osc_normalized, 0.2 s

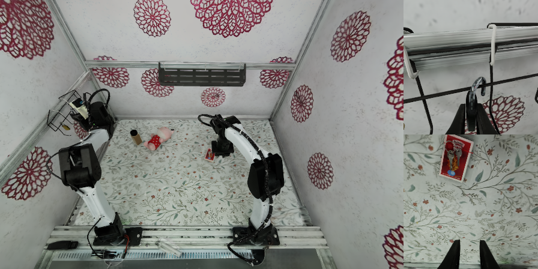R 332 -159 160, 6 2 -100, 1 -100 -2, 23. L 474 564 292, 23 97 -3, 97 -23 -6, 12. Camera -135 -57 878, 65 -1 -76, 0 -100 1

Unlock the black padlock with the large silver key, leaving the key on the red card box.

[0.000, 0.000, 0.000, 0.000, 0.000, 0.000, 0.53, 0.005, -0.001, 0.000, 0.008, 0.007, 0.000, 1.00]
